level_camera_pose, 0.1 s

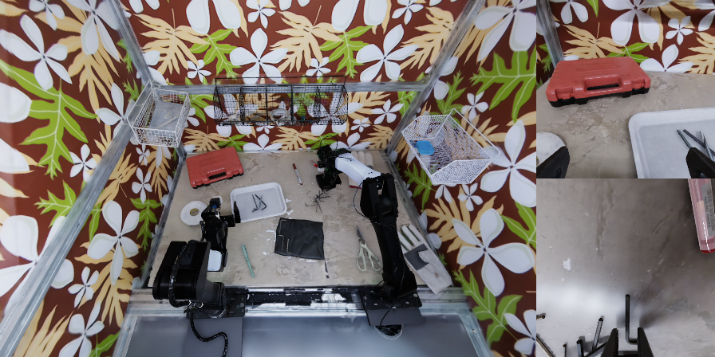R 259 873 600, 0 100 4, 99 -1 17, 13. L -196 767 454, -6 18 98, 100 -3 7, 94. Camera 892, -1 79 61, 100 2 0
R565718400500600504599499517013 L451692364494518598600497507094

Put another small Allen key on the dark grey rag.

R565720401501600504599498516012
